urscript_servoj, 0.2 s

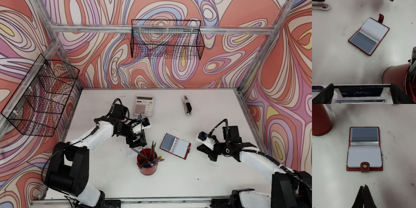R joints 5 73 31 -19 -39 -49, 252 -175 82, 31 67 -68, 90 -43 -1, 0. L joints -15 91 58 -35 39 55, 302 110 123, 12 -69 -71, -98 -19 2, 85. Camera -115 59 891, 63 -2 -77, -1 -100 1
servoj([0.0917, 1.2779, 0.5351, -0.3324, -0.6863, -0.8570]) # right
rq_move(255) # right
servoj([-0.2665, 1.5893, 1.0150, -0.6036, 0.6886, 0.9644]) # left
rq_move(24) # left

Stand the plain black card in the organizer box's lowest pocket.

servoj([-0.2705, 1.5802, 1.0463, -0.6222, 0.6899, 0.9585]) # left
rq_move(40) # left
